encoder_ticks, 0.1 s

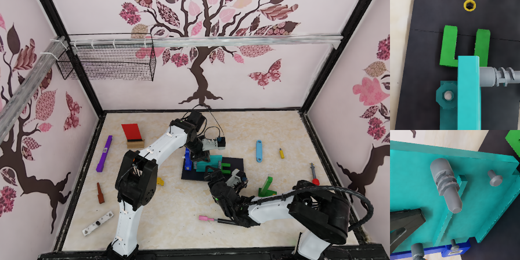R joints 59 98 35 34 37 97, 294 -12 86, 88 28 -38, -29 -31 -90, 89. L joints -31 122 104 -55 25 57, 376 1 104, 2 -50 -87, -100 1 -3, 20. Camera -126 64 894, 64 -1 -77, -3 -100 0
2718,3166,2450,2434,2474,3151,89,1698,3439,3236,1421,2335,2693,20

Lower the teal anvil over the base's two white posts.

2718,3166,2450,2434,2474,3151,89,1697,3437,3231,1412,2344,2692,20
